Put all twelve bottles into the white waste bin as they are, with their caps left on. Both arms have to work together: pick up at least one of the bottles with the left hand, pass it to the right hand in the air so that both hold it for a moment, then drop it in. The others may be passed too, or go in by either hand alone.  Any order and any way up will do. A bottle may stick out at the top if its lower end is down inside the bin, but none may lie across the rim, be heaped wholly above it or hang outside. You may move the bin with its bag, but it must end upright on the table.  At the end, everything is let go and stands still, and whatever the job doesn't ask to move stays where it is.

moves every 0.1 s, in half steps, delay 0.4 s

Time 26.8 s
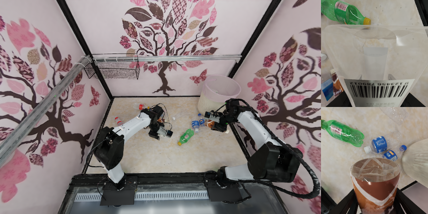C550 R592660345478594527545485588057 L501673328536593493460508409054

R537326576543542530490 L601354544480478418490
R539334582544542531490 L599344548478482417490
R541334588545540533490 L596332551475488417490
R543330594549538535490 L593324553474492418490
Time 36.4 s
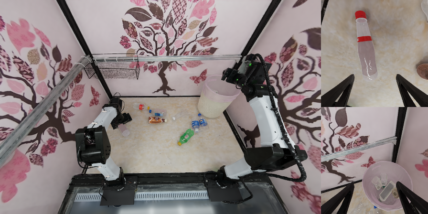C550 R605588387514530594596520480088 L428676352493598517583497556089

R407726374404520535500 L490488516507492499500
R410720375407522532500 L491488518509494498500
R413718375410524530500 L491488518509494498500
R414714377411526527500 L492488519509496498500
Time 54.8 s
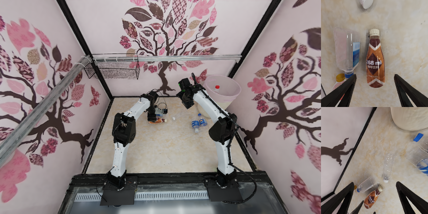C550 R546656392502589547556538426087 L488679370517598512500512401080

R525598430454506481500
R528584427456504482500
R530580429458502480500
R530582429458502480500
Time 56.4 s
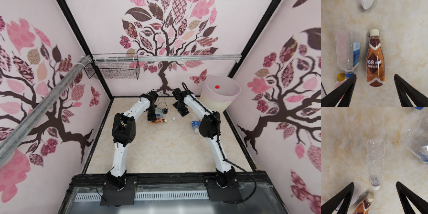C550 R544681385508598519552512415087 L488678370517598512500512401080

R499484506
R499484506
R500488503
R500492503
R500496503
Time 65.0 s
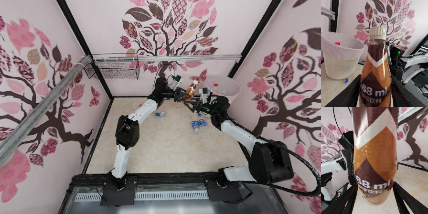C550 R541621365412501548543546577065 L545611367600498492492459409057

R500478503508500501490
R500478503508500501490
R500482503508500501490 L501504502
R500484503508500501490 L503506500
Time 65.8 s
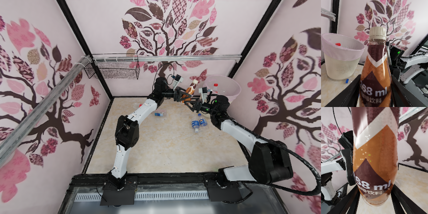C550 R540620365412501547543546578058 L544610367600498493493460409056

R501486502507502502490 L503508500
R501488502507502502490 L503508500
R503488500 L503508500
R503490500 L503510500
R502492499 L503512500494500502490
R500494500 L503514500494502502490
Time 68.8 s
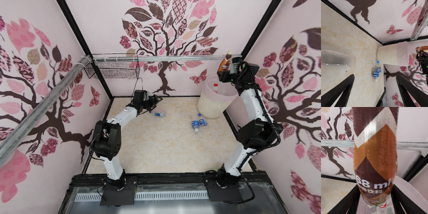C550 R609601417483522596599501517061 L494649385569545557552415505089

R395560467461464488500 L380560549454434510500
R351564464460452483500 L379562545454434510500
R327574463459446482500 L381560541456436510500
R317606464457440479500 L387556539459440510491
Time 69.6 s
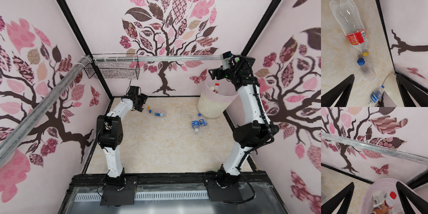C550 R588592413471526592593486533088 L465664398528577557537437568088

R354702449453438484500 L450542515485478507500
R368714443455440486500 L464526509492486506500
R376708444457442489500 L469512507497490505500
R383704443460444489500 L470500511501492504500
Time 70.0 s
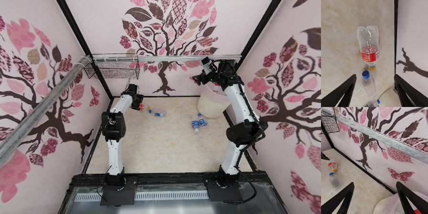C550 R561603410452537580579478558088 L454673403515587547523450584080

R388698439462444492500 L473494514504492505500
R393700436461446493500 L474496516504492505500
R397700432461446493500 L473500514504492505500
R408692433459450495500 L477500513503494503500
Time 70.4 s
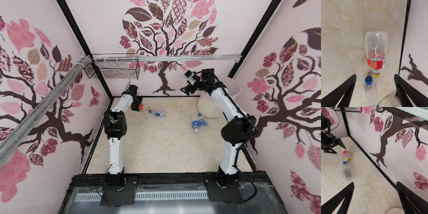C550 R541626406439549562561479577088 L452677403512590542520457588080

R416684429458452496500 L484500508
R433662431459458497500 L495498507
R443636433463464499500
R459606435464472501500 L504498502
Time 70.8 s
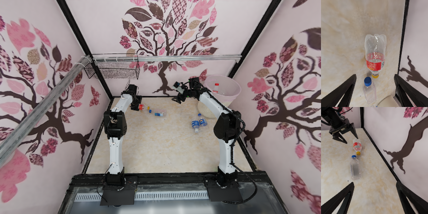C550 R524648403430556544542482589088 L450677404510590543519456588080

R469590437464476501500 L504498502
R481570443467480501500 L504498502
R490560444467484501500 L504498502
R496554441466486500500 L504498502
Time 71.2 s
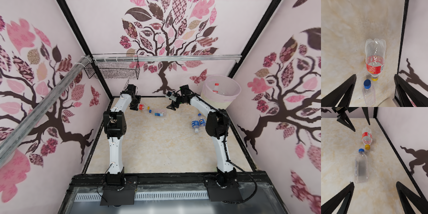C550 R514668400427562530528487595088 L448677404508590543517456588080

R496552441466488500500
R496552441464488501500
R497554440464488501500
R497552443466488500500
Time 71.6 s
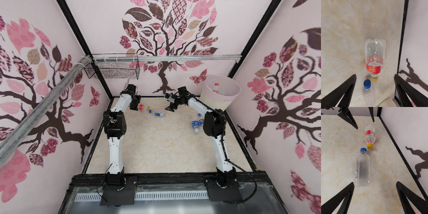C550 R511672400426562527524487596088 L448677404508590543517456588080

R501544450470490499500
R503530459477494498500
R504514471483496498500
R505506481489498499500
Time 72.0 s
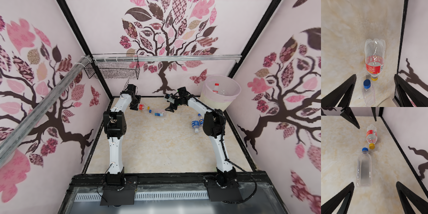C550 R511674399425562523522490597088 L448677405508590543517456588080

R505504488493500498500
R503502495
hold
hold
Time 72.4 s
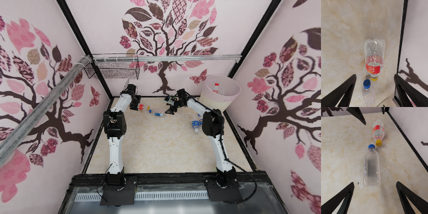C550 R510678394424564515519500598088 L448677405508590543517456588080

R503498503
R503494503
R503494503
R501494504
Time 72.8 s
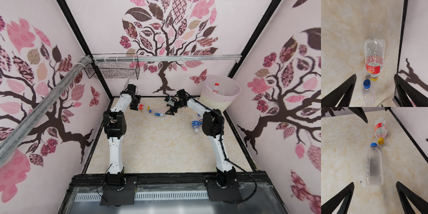C550 R510679393424564512518502598088 L448677405508590543517456588080

R501492504
R501490507
R501490507
R499490506
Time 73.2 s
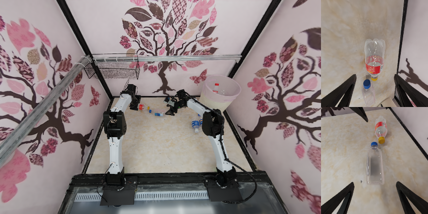C550 R511680392425565512518503598088 L448677405508590543517456588080

R501490504
R501490504
R501490504
R500492503
R498492501
R483504511504500502500 L509508521506502501500
R468518524508500504500 L520516543510502500500
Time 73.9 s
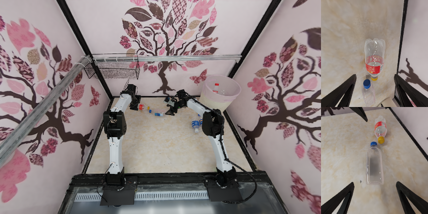C550 R511680393425565513519502598088 L448677405509590543517456588080

R448548522507498502500 L522548549507502499500
R433586516 L524576545503502500500
R437624502490498498500 L519582529496502501500
R448638494485500494500 L512574521
R468620495485502494500 L506554513498500501500
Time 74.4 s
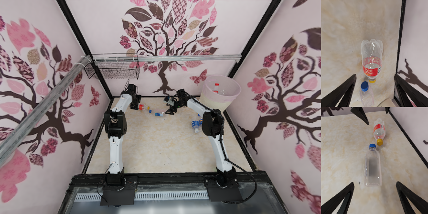C550 R509677394424563516518498598088 L449679408509589546518454587080

R479596499489502496500 L502540509500500503500
R488562502493502498500 L502522506
R494542502493502498500 L501516502
R498538501493502498460 L502518496497500503460
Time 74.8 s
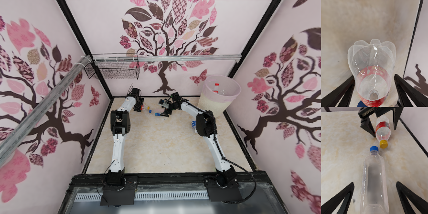C550 R499689394424563513516498599088 L452693412510590543519456588080

R500538500493502498460 L502518496496500501460
R502548496492500496461 L501514494496500501478
R503550495491500495480 L502514493496500501483
R503550495491500495481 L501514492496500501483
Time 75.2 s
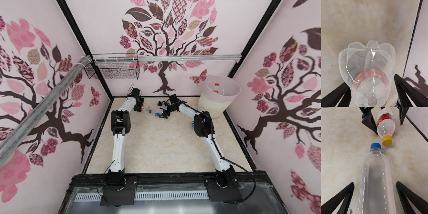C550 R496692394424564513516499599080 L452694414510589544518455587072

R503550495489500496482 L501514492496500501484
R504548492489500496482 L501514492
R505548488489500496490 L501514492
R506548485491500495490 L501514492
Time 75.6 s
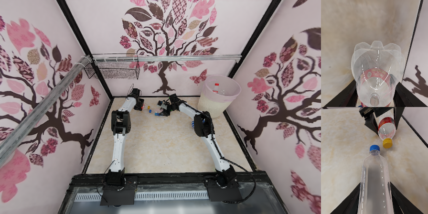C550 R496691395424563514516498599052 L452694414510589545518454587058

R507548486489500493490 L501514492
R507548486489502493490 L501514492
R508546488489502493490 L501512492
R510548487489502493490 L501512492
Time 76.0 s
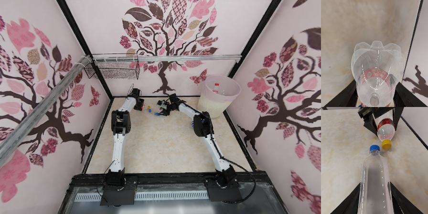C550 R495691396423562514516498599051 L452694414510589545518454587058

R511548488489502493490 L500512490
R510548487489502493490 L500512490
R514528483485504491490 L505486491496506501490
R522508479482506491490 L511460488497510500490
R541462484485514491490 L533430483512526498490
R559416487488522495490 L554402484527538496490
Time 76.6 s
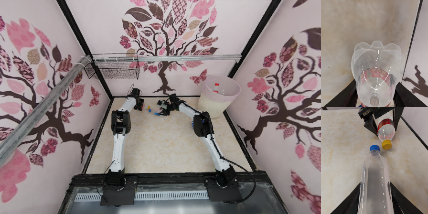C550 R495691396423562514516498599051 L452694415510589545518454587058

R583366491494532499490 L576370476545550492490
R599318510505538506490 L593340478561558489490
R604274529520542512490 L600320490577562486490
R599246538531542519490 L601310500587562486490
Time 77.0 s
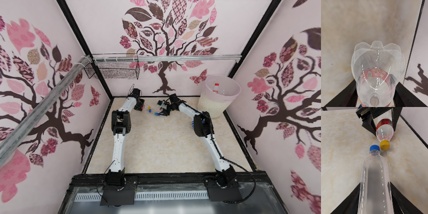C550 R496691395424563513517501598051 L454694412511590543522456587058

R599248532532542520490 L599318501589562486490
R601262525532542520490 L598330497587562486490
R606276522529542520490 L600338490585562487490
R611284518529542520490 L600338483585562487490
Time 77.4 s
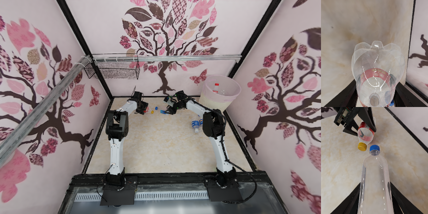C550 R512677393429567522535506593051 L466687400527584548540445573058

R615284514531544521490 L600334477585562487490
R617284507532544520490 L601328471587564486490
R623284505533544522490 L603326467588564484490
R626284505536544522490 L600328461588564484490
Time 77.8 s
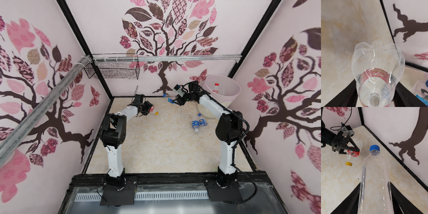C550 R529649398432559544554500584051 L480677394547567557552427543058

R636286508540546524490 L600328454585562484490
R643288507545546523490 L597328448585562484490
R653302506549548522490 L596324444585562484490
R658308510553548521490 L593324439586562481490
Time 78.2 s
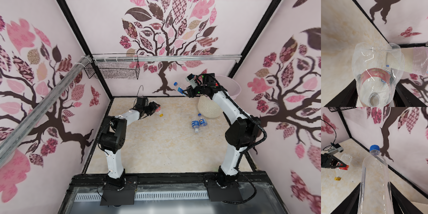C550 R548627402440550563572499570051 L495667387567549556555417508058

R667330508558548520490 L590324436586562481490
R671350507561548517490 L590318436586562479490
R672384501560544513490 L588314438587562477490
R669400501560542510490 L587322436587562477490
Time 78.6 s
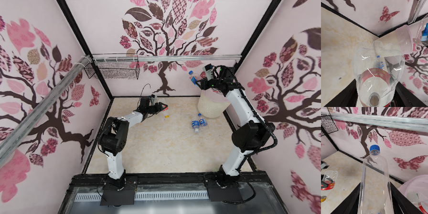C550 R571611407454538580587500549051 L510657380583532545547416472058

R654422498556538505490 L583350437580558478490
R638432495551532502490 L577376439572554480490
R604442495543524498490 L562402446560546482490
R578452498534518498490 L550412454554538484490
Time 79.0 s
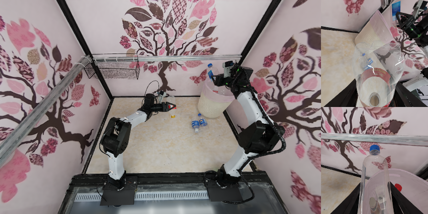C550 R600606412474523594597503526051 L525641371595516525528426439058

R542450497526510497539 L533424465544528484490
R518440493523506497538 L524432475538520487490
R485442476516494500528 L510438481531514487490
R465450464509484505500 L501440489527510488490
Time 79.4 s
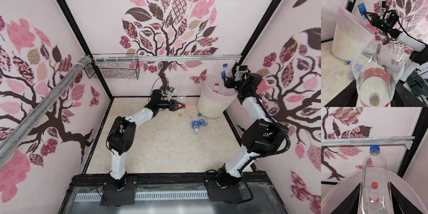C550 R623609413490512599599504510051 L538631364600505503506441419058

R432450439505472512500 L495442491525506490490
R403434417503464516500 L495440494525506490490
R367406389508454516500 L495440494524504488490
R346388373515448519500 L495440494522504489490
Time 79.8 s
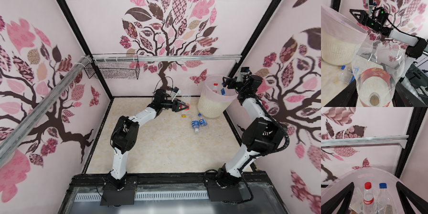C550 R626611414491510599600506508088 L543630361600504495497447415058

R329396361517438520500 L495448494521504491490
R329416356513434523500 L495458494515502493490
R341436348512432524500 L496470495511502494490
R349446345512430524500 L496480495506500498490
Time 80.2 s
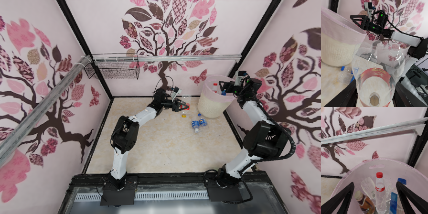C550 R615614405476516596596517521088 L543628360600503493496450414058

R359448347515430521500 L496484495
R365446352517432520500 L497486497
R364446382520442515500 L497488497
R359448411520450512500 L497488497
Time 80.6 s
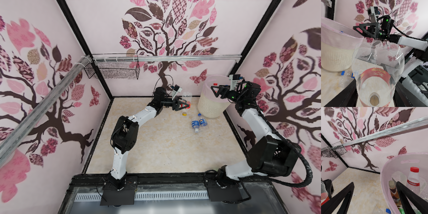C550 R590611387447512584582531548088 L543624360600500491492456411058

R369450447519462508500 L499494498
R385456470518474506500
R414460496517488504500
R432460512515498503500 L500504503
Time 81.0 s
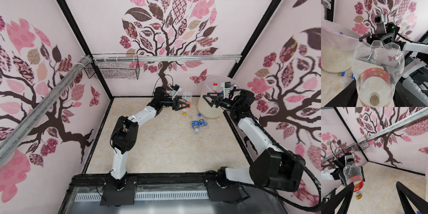C550 R568613370422506563559542569088 L543623360600500491492457410058

R446454513517502502500 L501504502
R452446508520502502500
R470444501521502503460
R489446499521504503460
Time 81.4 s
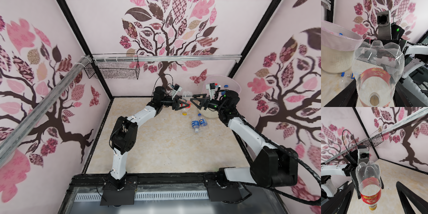C550 R548614366412505548544545578088 L543622359600500491492457410058

R503444497521506503468
R509448498518506503482 L502498496
R509448498518506503483
R509448498518506503483
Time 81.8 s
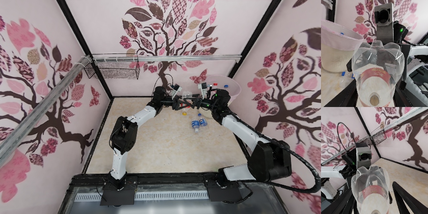C550 R539615367411505545542545579065 L542623360600500493494456410058

R509448498518506503490
R509450498517506502490
R509454498517506502490 L502502496
R509458498514504501490 L502506496
R507466499510504502490 L500512497
